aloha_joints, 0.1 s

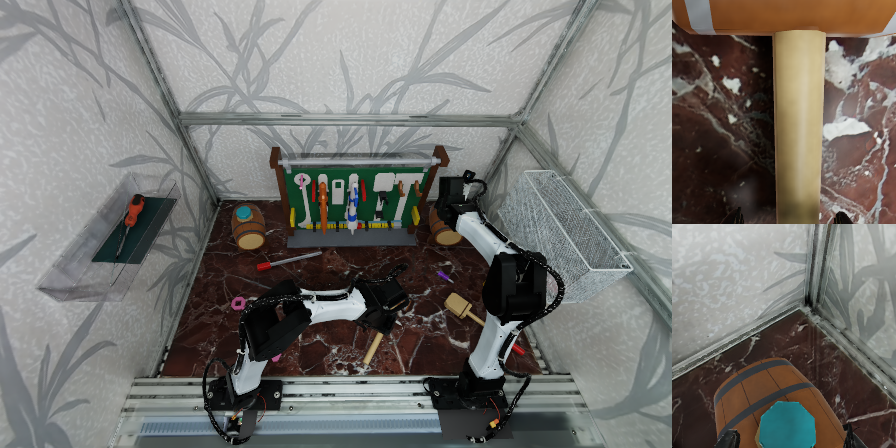R joints 4 111 92 -18 34 24, 541 -361 208, 69 -52 -50, -60 -80 0, 49. L joints -62 113 74 -30 4 -32, 186 -90 27, 8 -34 -94, -54 -81 24, 41. Camera -116 67 883, 64 -1 -77, -1 -100 1
[-1.089, 1.976, 1.300, -0.531, 0.074, -0.560, 0.44, 0.061, 1.939, 1.598, -0.307, 0.596, 0.410, 0.53]

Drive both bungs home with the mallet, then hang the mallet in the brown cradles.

[-1.087, 1.997, 1.307, -0.483, 0.078, -0.569, 0.43, 0.061, 1.939, 1.598, -0.308, 0.596, 0.410, 0.55]
